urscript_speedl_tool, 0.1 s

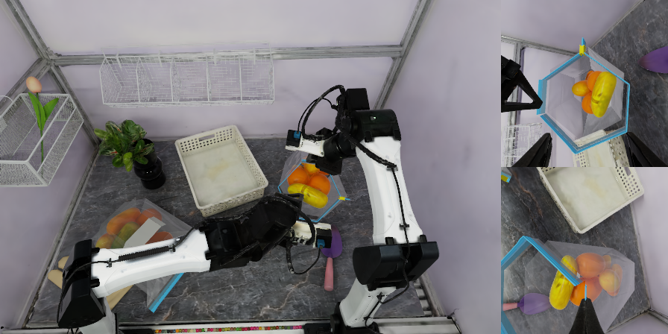R 156 568 487, -39 84 38, 20 -32 93, 1. L 110 601 356, 59 43 68, -4 86 -51, 67. Camera 875, 0 77 63, 100 1 0

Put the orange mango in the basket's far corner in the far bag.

speedl(in_tool([-0.034, -0.038, 0.052, 0.07, -0.09, 0.50]), a=5) # right
rq_move(255) # right
speedl(in_tool([0.008, 0.014, 0.002, -0.07, 0.02, -1.04]), a=5) # left
rq_move(86) # left
